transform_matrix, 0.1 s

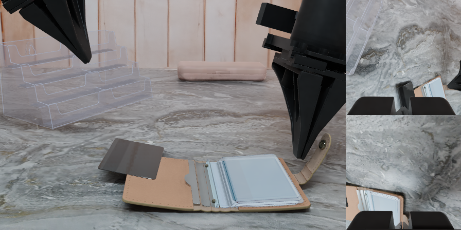R 212 -172 35, -7 26 -96, 2 -97 -26, 1. L 280 41 111, 26 -51 -82, -27 -85 45, 0. Camera -190 -52 187, 96 0 -29, 0 -100 0
right matrix: 0.998 0.022 -0.065 0.212 0.039 -0.965 0.258 -0.172 -0.057 -0.260 -0.964 0.035; gripper: 0.001
left matrix: 0.929 -0.267 0.258 0.280 -0.102 -0.852 -0.514 0.041 0.357 0.451 -0.818 0.111; gripper: 0.000

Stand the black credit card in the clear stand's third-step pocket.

right matrix: 0.998 0.023 -0.056 0.213 0.037 -0.963 0.266 -0.171 -0.048 -0.268 -0.962 0.038; gripper: 0.003
left matrix: 0.930 -0.264 0.256 0.279 -0.099 -0.849 -0.518 0.041 0.355 0.457 -0.816 0.112
